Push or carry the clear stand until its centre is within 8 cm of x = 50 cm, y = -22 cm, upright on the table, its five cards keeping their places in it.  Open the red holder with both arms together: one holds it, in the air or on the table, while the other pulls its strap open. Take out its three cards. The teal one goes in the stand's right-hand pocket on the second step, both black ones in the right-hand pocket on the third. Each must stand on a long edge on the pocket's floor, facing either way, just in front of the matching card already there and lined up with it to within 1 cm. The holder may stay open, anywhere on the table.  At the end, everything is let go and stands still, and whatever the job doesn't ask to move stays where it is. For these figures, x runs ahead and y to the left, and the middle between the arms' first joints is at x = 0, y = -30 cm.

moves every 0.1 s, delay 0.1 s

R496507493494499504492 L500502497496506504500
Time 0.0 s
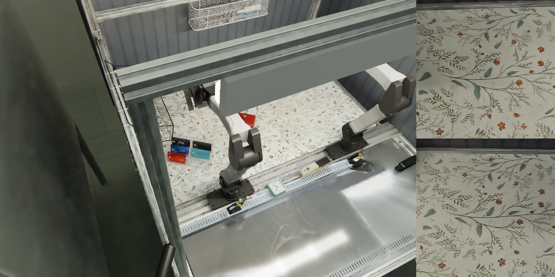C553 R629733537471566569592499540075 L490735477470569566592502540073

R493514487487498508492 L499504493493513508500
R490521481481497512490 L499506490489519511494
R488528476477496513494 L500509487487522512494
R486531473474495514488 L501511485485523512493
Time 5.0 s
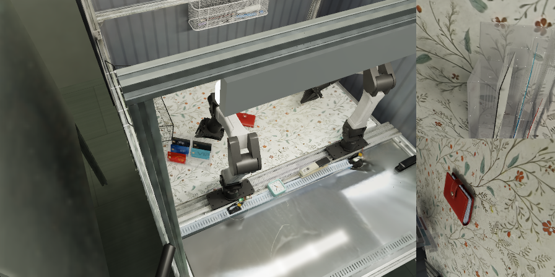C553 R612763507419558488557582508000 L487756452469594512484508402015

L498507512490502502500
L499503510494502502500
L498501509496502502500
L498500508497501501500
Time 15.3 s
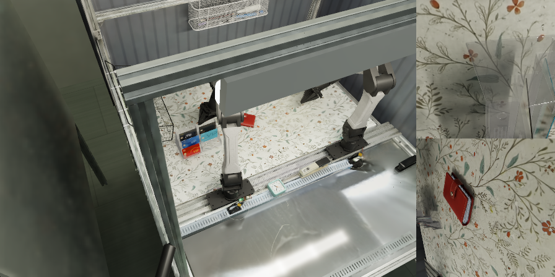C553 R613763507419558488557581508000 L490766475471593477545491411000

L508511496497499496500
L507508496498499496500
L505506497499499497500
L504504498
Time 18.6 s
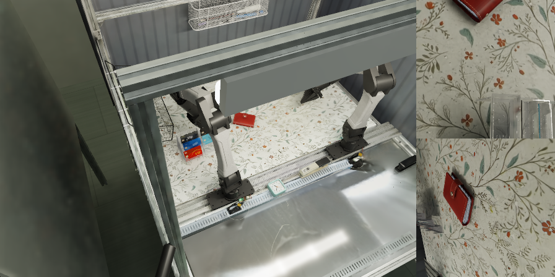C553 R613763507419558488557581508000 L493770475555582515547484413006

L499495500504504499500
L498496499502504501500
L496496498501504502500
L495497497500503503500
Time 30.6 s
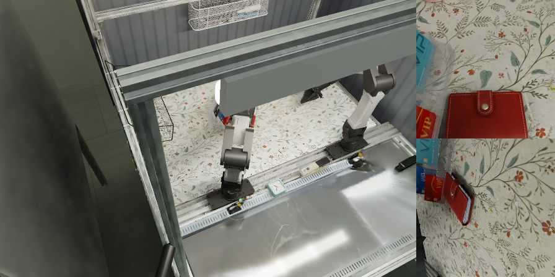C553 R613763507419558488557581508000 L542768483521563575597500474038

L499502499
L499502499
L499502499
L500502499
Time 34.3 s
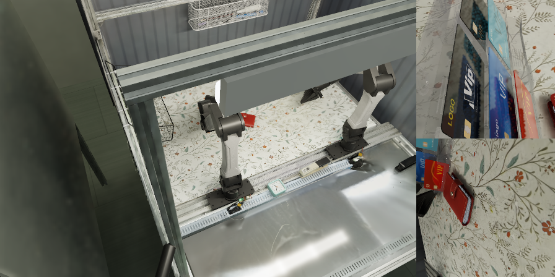C553 R613763507419558488557581508000 L513786500531552580594497465061

L501501509
L500502506
L500502504
L500502503
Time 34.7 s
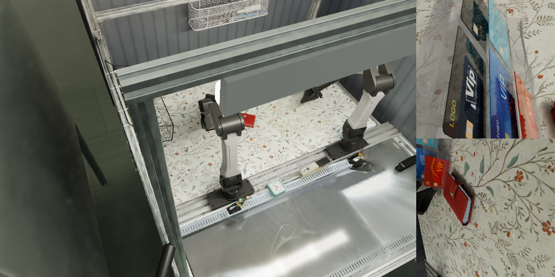C553 R613763507419558488557581508000 L513786502531552580594497465061

L500502503
L500502503
L500502503
L500501502
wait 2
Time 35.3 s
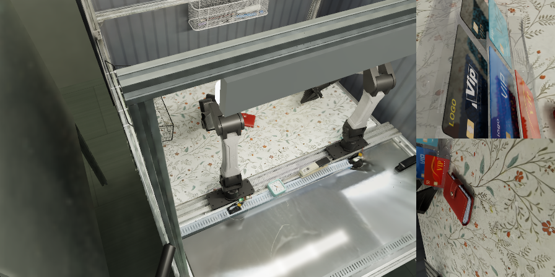C553 R613763507419558488557581508000 L514786503530552580594499466061

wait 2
L498496490
L496493481
L502478468500501500491
L508463459500501500491
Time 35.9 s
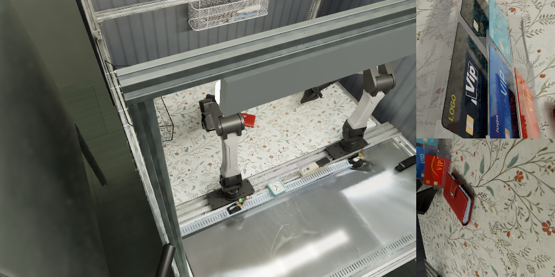C553 R613763507419558488557581508000 L513786501529552580594499467059

L524457459499501500488
L537462461497500500500
L547486468491497499491
L548508472486495498500
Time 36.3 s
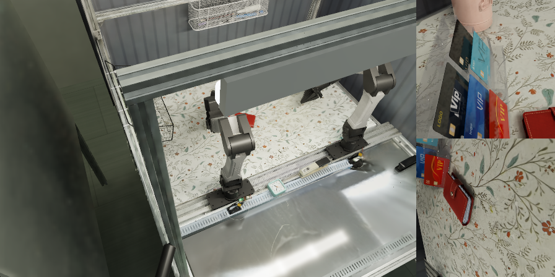C553 R613763507419558488557581508000 L522766493529546584594505465044

L537520478485492498500
L519521480487491499500
L512515484490490500500
L510511487492491501500
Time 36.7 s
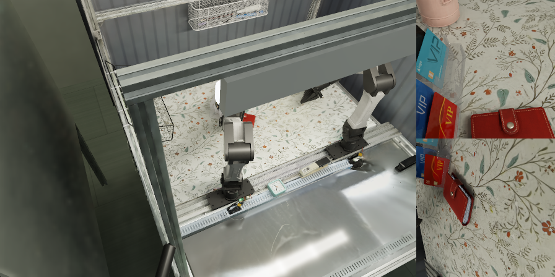C553 R613763507419558488557581508000 L534769490528553580594500466039

L512508489493493501500
L512507489494495500500
L507505491495495500500
L505504493495495500500
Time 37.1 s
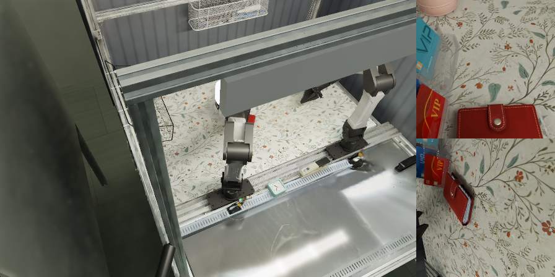C553 R613763507419558488557581508000 L540771488524556579596500471039

L505503494495496501500
L506502494496497501500
L506502495496497501500
L504503495496497500500
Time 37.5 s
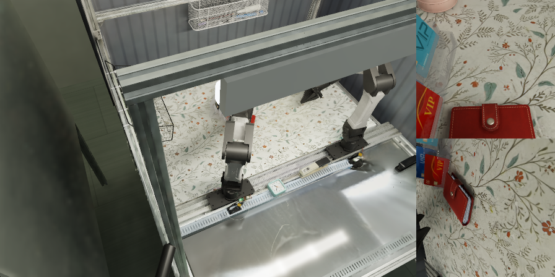C553 R613763507419558488557581508000 L542771488522557579596500474039

L501504495496498500500
L499504496496498500500
L498504495496499501500
L499503495497500501500
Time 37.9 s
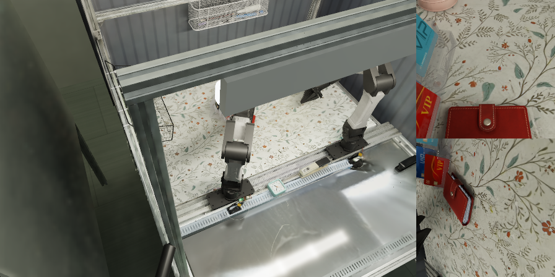C553 R613763507419558488557581508000 L543771488520558579597500475039

L499503495
L499503495
L499502496
L500501497
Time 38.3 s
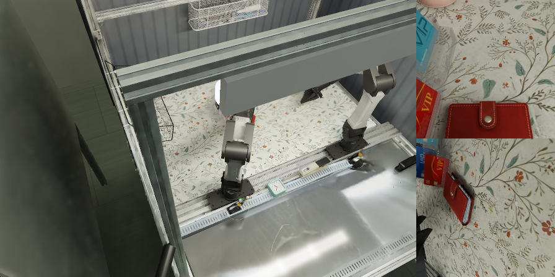C553 R613763507419558488557581508000 L543772487520560578597500476039

hold
hold
L500497501
L500497501
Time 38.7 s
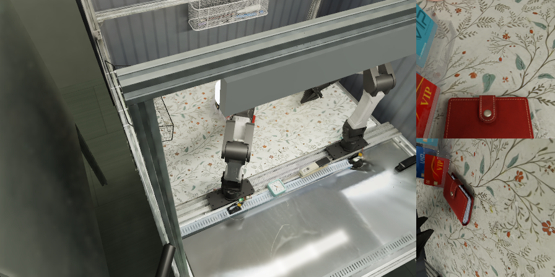C553 R613763507419558488557581508000 L543773487519561577597500476039

L501497501
L500498501
L500498501
L500498501
L500498501
L500498501
L503504514504500499500
L507510527507500498500
L510516538509500498500
L509515534508500498500
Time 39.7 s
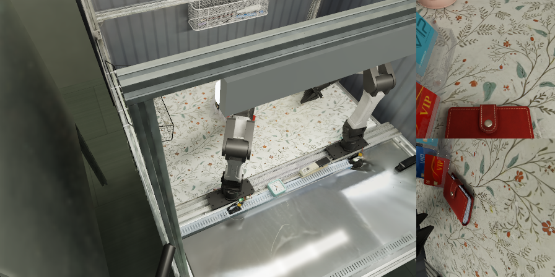C553 R613763507419558488557581508000 L543774490520559579597500476039

L509510532509500497500
L509504531511499497500
L509505530510499497500
L508508525508500497500
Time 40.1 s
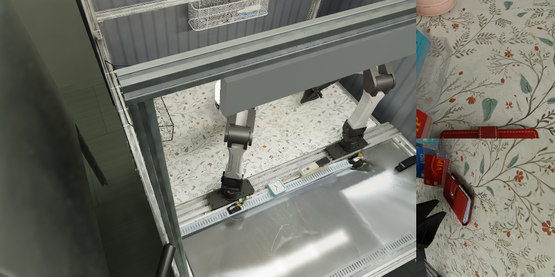C553 R613763507419558488557581508000 L546779498521554582597500475039

L505506518505499498500
L503506514504499498500
L502507510503499498500
L502511508
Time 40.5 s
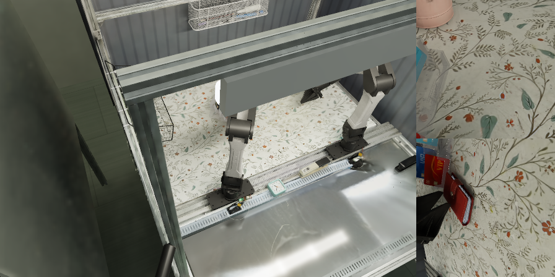C553 R613763507419558488557581508000 L547780503522549584597501474039

L502514506
L501512504
L501512503
L501512502
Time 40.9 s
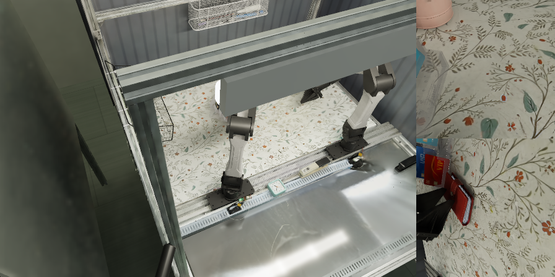C553 R613763507419558488557581508000 L547782505522548585597501474039

L501512501
L501512500
L501510499
L500510498
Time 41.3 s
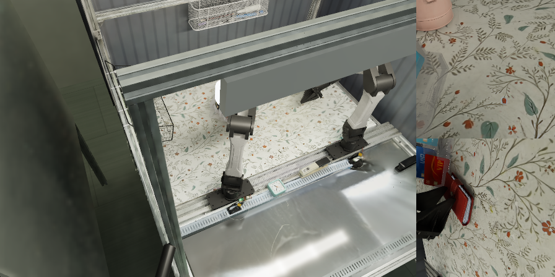C553 R613763507419558488557581508000 L547783506522547585597501474039

L500511498
L500511497
L500510497
L500507497
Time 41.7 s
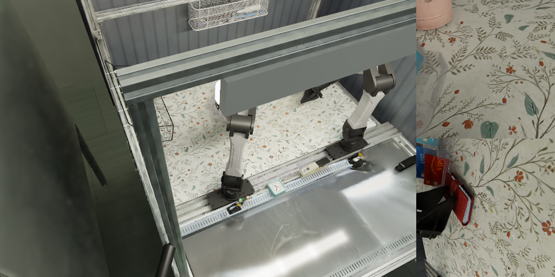C553 R613763507419558488557581508000 L548784506522547585597500475039

L500506497
L499505496
L499505496
L499505496
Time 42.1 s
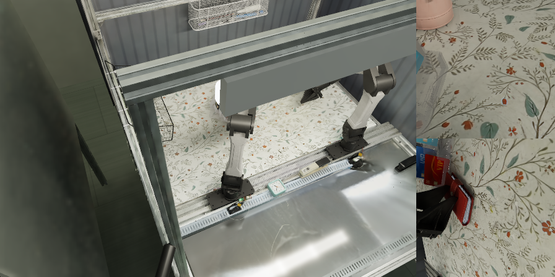C553 R613763507419558488557581508000 L548784506522547586597500475039

L499505496
L499505496
L499505496
L499505496
L499505496
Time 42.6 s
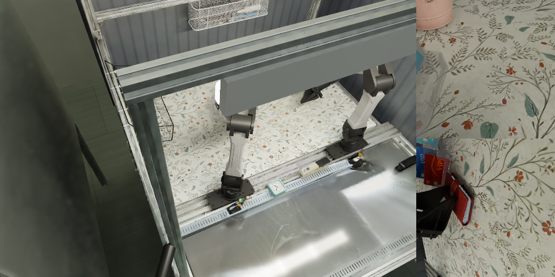C553 R613763507419558488557581508000 L548784506522546586597500475039

L499505496
L500503497497500501469
L500501498497500501469
L500501498497500500481
L500501498497500500491
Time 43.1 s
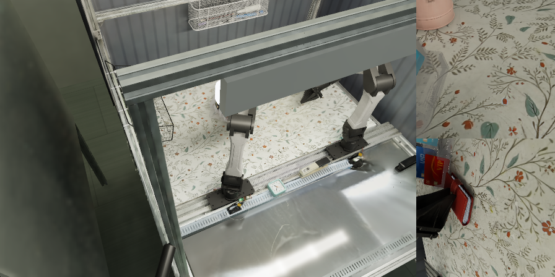C553 R613763507419558488557581508000 L548784506522546586597500476018

L500501498497500500491
L500501498497500500491
L500501498
L500501498
L500501498
L500501498
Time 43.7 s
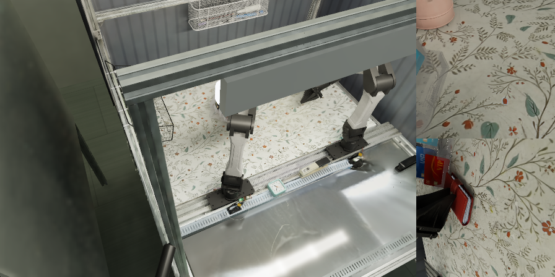C553 R613763507419558488557581508000 L548784506521547585597500476018

L500501498
L500501498
L500501498
L500501498
